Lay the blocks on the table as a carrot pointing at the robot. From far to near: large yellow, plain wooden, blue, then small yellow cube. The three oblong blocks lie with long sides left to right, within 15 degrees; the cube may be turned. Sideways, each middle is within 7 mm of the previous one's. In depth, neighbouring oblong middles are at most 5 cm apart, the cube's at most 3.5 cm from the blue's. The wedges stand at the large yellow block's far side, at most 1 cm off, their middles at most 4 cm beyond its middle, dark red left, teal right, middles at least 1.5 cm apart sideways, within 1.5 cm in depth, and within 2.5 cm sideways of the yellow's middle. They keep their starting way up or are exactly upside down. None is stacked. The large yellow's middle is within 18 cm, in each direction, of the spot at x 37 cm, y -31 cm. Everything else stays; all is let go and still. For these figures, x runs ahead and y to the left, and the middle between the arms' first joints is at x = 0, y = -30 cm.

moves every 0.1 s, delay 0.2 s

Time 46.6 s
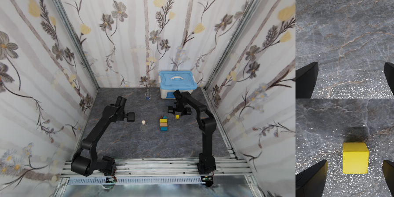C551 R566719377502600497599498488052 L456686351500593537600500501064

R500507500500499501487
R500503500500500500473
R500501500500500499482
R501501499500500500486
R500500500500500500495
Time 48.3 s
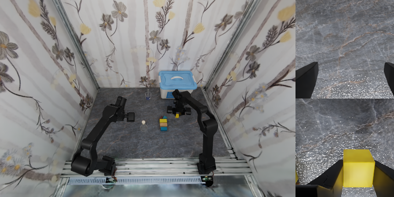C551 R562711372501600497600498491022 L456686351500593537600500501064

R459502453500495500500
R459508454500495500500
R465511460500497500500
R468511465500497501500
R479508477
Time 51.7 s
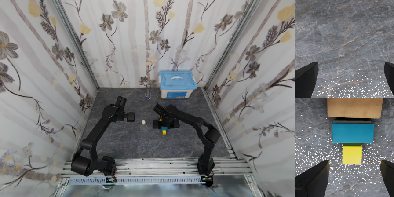C551 R535706344502600504600497501054 L456686351500593537600500501064

R501451518515501500523
R500456516513501499512
R500471511509501499508
R500482506506500500500
R501494503
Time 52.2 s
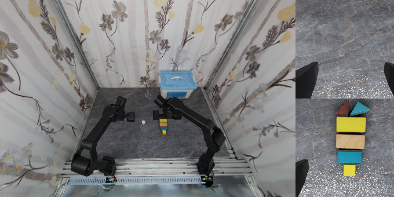C551 R534683353502596528600498501087 L456686351500593537600500501064

R500497501
hold
hold
hold
hold
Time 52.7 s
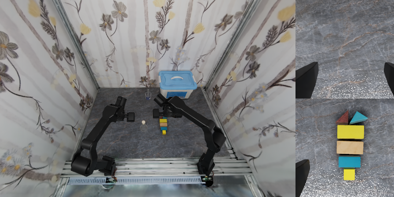C551 R534680354502595532600498501086 L456686351500593537600500501064

hold
hold
hold
hold
hold
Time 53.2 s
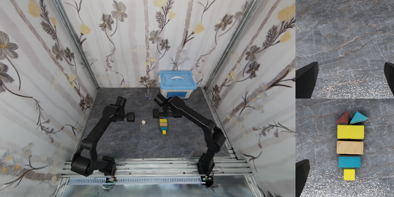C551 R534680354502595532600498501086 L456686351500593537600500501064

hold
hold
hold
hold
hold
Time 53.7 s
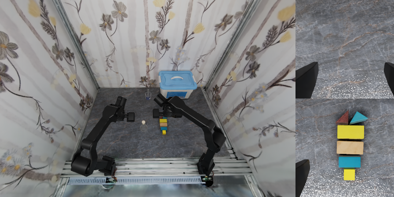C551 R534680354502595532600498501086 L456686351500593537600500501064

done
